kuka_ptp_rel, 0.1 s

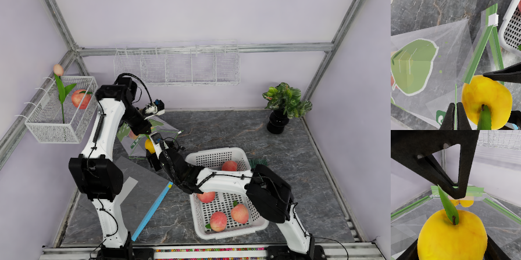R joints 62 124 90 21 26 5, 359 207 197, 81 55 -22, 57 -82 3, 68. L joints -4 114 125 -88 14 52, 405 237 238, 19 -28 -94, -84 -55 -1, 1. Camera -125 53 875, 64 -1 -77, -2 -100 -1

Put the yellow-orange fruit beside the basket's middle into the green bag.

R: PTP_REL {A1 -0.25, A2 1.32, A3 1.20, A4 -1.04, A5 -0.11, A6 0.37}
R: GRIP(44.9)
L: PTP_REL {A1 0.00, A2 -0.14, A3 -0.17, A4 0.16, A5 -0.08, A6 -0.10}
L: GRIP(0.0)
